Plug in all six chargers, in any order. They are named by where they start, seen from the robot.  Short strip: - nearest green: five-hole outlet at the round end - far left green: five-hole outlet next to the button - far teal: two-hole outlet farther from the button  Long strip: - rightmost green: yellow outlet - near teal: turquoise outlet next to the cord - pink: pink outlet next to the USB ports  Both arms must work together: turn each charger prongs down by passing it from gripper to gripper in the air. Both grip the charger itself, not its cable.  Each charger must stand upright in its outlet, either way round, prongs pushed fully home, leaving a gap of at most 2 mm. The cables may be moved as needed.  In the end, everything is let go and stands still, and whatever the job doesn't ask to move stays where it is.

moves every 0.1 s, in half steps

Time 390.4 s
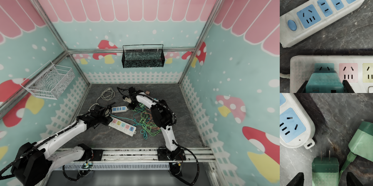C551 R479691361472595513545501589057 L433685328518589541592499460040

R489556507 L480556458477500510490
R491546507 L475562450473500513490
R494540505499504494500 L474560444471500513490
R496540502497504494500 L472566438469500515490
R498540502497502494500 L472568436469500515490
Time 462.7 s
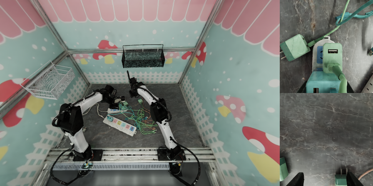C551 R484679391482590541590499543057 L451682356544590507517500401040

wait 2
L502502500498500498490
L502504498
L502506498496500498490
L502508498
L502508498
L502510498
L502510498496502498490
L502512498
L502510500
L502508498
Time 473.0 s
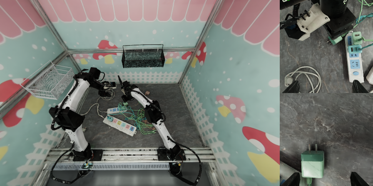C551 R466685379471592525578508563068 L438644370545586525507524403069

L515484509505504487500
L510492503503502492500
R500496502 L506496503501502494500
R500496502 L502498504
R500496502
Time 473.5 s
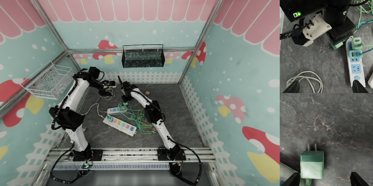C551 R466686379471593524578508563068 L439643371549583525507524403069

R500496500
R500496500
R500496500
hold
hold
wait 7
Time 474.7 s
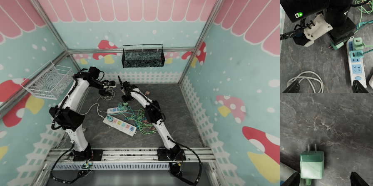C551 R466686379471593524578508563068 L439643371550583525507525403069

hold
R500494500
R498494502
R500494502
R488504499
R476514496498500504500
R472528501
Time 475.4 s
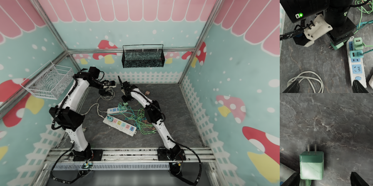C551 R465686379471592525578508562068 L439643371550583525507525403069

R470540503
R470544503
R472550503
R476548502
R480538502
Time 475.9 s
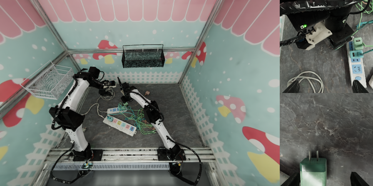C551 R463690380470592525578509562068 L439643371550583525507525403069

R480536504
R480536504
R480536502
R482540500
R480542500
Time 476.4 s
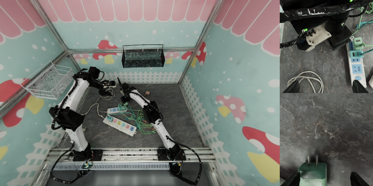C551 R462692381470592525578509562068 L439643371549583525507525403069

R480540500
R482536500
R486530497
R488530497
R488530497
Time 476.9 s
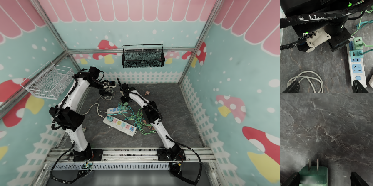C551 R460693381469591525578509562068 L439643371549583525507525403069

R492528497
R498526496
R504526496
R506524495497502494500
R508518495
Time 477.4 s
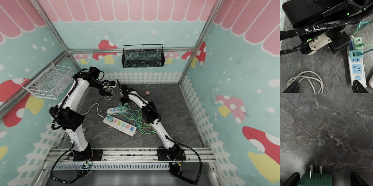C551 R459698381469592524577510562068 L439643371549583525507525403070

R506498499
R506490499
R506490499
R506490499
R504482500502500500495
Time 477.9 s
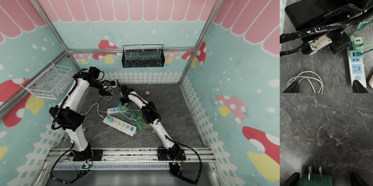C551 R459698381470592525578509562067 L439643371549583525507525403070

R502474498504500500495
R502474496506500497500
R499472492508500495500
R499476492506500495500
R501480492
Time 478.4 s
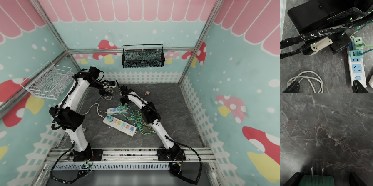C551 R459699381473592527578505562064 L439643371549583525507525403070

R501482492
R501486492498500500500
R501486492
R501486492
R501484492
R501484492
R501484492
R501484492
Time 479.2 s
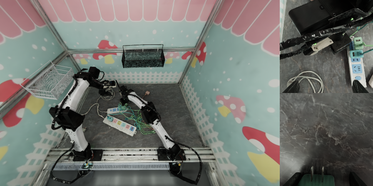C551 R459699380473592527578504562064 L439643371549583525507525403070

R499486494
R498486496
R496486500
R494486503
R494486503
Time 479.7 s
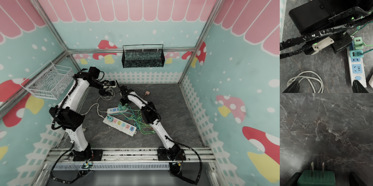C551 R460699379474593525579505562064 L439643371549583525507525403070

R494486503
R494486505
R495486507
R495488507
R495488507
R495488507
R495488507
R495488507
R497488506
R496492504
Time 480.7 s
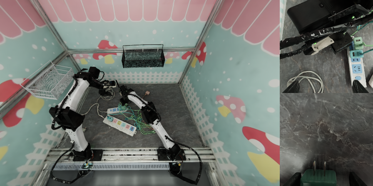C551 R460697379473593526578505562064 L439643371549583525507525403070

R498496504
hold
R502506500
R502508500
R502508500
R504510498498500498490
R506514495498500496490
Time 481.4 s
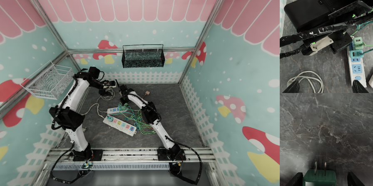C551 R459696380472592527578505562057 L439643371549583525507525403070

R506516495498500496495
R507518493
R507520493
R507518493
R507514493
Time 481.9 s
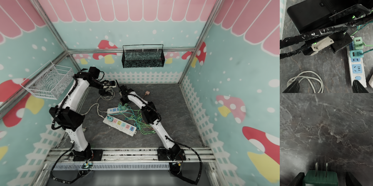C551 R459697380473592527578505562054 L439643371549583525507525403070

R508510495
R508510495
R506508495
R504504498
R504504498
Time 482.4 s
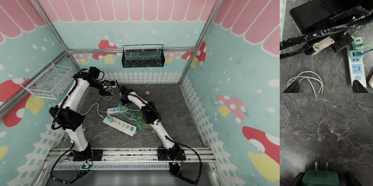C551 R460698379473593526578505562054 L439643371549583525507525403070

hold
hold
hold
hold
R498496502500500500460
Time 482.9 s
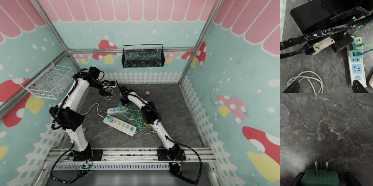C551 R460699379473593526578505562049 L439643371549583525507525403070

R496494504500500500460
R498494504500500500460
R498496504500500500460
R500504502500500500460
R500506500
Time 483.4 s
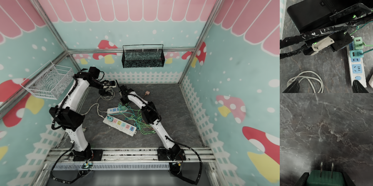C551 R459697379473593526578505562042 L439643371549583525507525403070

R514492517505500506490
R527480531509500511490
R546438560531506529490
R555392589555512547490
R563354606560530558490
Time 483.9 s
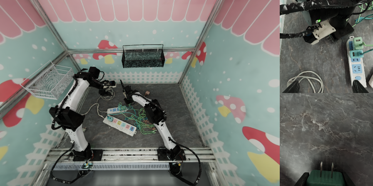C551 R469694382467588534580507559042 L439643371549583525507525403070

R552326621563544564490
R536356603531560575490
R537406573496568585490
R537454545465568594490 L523506514512502497500
R535482525445566598490 L545512528525506491500
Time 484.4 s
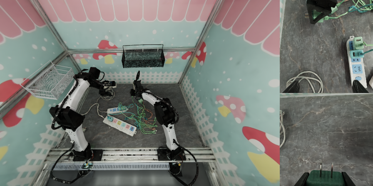C551 R480677395454569556589539525042 L440646372549584524507524403070

R535486513435564599490 L590512539550512479500
R533478509432562601490 L633486547577518466500
R528468501427560600490 L663466546590522457500
R528466497425558600490 L674452555597522448500
R527464493423554596490 L658468573580514456500
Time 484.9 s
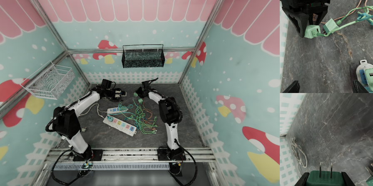C551 R490679395441565548553576463041 L463662372563569537499548412070

R527466491423550592490 L637486585561508464500
R519464492433540579490 L607486586545502471500
R513464493446532566490 L581520564527500483500
R501468494466518546490 L550538535511498493500
R496470496485508530490 L525548514
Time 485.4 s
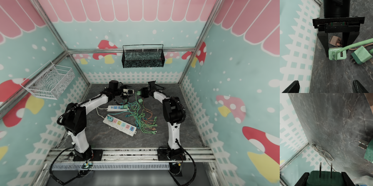C551 R496677394430558542510567426041 L480659384574546549506568427070

R492474499496502518490 L510554501493496507500
R494478501501500512490 L506524501496496504500
R496480500503498510490 L509488505
R496480502505498510490 L511478505508498497500
R496482502505498508490 L509478505508500495500
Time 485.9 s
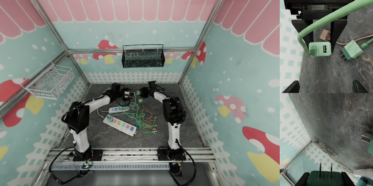C551 R494675394428555542506565424041 L480667383571552548504564424070

R498488502504498504490 L507476507508500495500
R500494502 L503478508506500495500
L503480506
L503482506
L502484504
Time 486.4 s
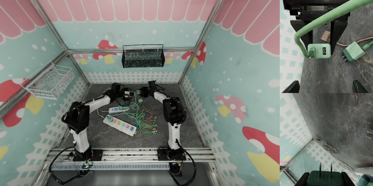C551 R494674394426553542506566426041 L481666383571551548505565424070

L502486504
L500486504
L500488502
L500492500
hold
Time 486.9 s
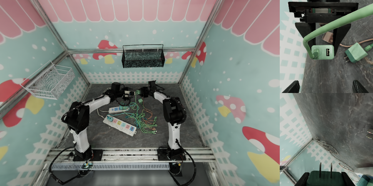C551 R494674394426553542506567426041 L481665384572550549506566425070

hold
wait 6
L513506509
L524516522500498498500
L537526533
L546548536
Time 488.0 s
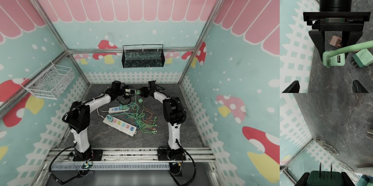C551 R494674394426553542506567426041 L484661387573545551507569428070

L537566527492496503500
L530564519492494505500
L526552518494494505500
L528540519498494502500
L528540517498496504500
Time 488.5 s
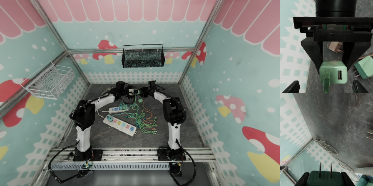C551 R494674394426553542506567426041 L490664389574545550508568427070

L521546514496494504500
L519546512494494505500
L517546510494494505500
L519544510494496505500
L519544510495496507500
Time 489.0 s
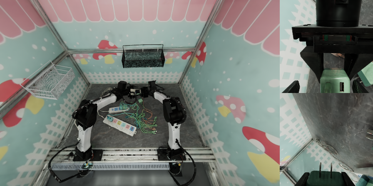C551 R494674394427554542506567426041 L494664390574545550508568427070

L513546509495496507500
L507546507495494507500
L503546508493494507500
L501546508493494507500
L501546508493496507500
